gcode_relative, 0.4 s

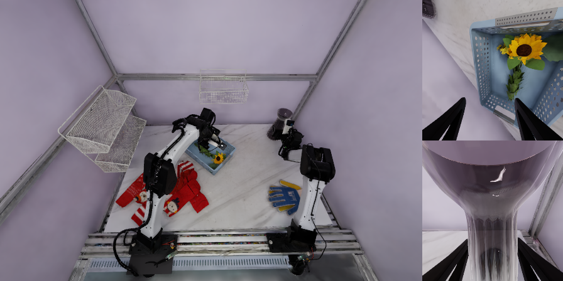R 620 -409 115, 100 2 -4, 2 -100 -2, 73. L 468 38 159, 36 -33 -87, -64 60 -48, 73. Camera -55 56 795, 63 -1 -77, -1 -100 1

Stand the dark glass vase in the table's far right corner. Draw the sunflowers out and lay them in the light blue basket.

T1 G91 G1 X-0.2 Y0.2 Z-2.5 A0.0 B0.4 C0.0 S32.3
T2 G91 G1 X0.0 Y0.0 Z0.0 A0.0 B0.0 C0.0 S73.1
